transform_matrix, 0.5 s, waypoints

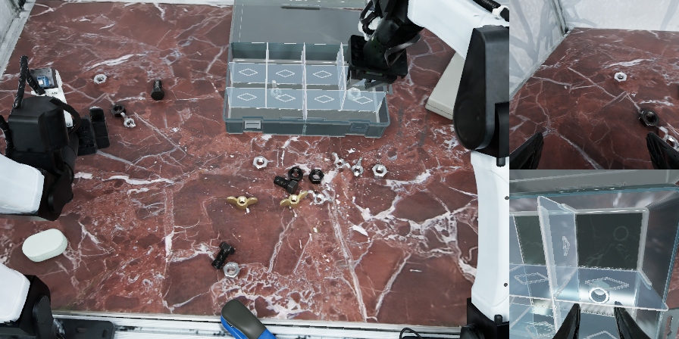R 490 -172 47, 17 19 -97, 3 -98 -19, 30. L 364 346 67, 86 27 -42, 27 -96 -6, 95. Camera -124 -5 708, 53 3 -85, 5 -100 0
right matrix: 0.984 0.029 0.174 0.490 -0.005 -0.981 0.195 -0.172 0.176 -0.193 -0.965 0.047; gripper: 0.030
left matrix: 0.425 0.268 0.865 0.364 0.061 -0.961 0.268 0.346 0.903 -0.061 -0.425 0.067; gripper: 0.095

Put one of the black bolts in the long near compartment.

right matrix: 0.835 0.534 0.134 0.396 0.518 -0.845 0.137 -0.112 0.187 -0.045 -0.981 0.112; gripper: 0.029
left matrix: 0.424 0.268 0.865 0.365 0.061 -0.961 0.268 0.346 0.904 -0.061 -0.424 0.067
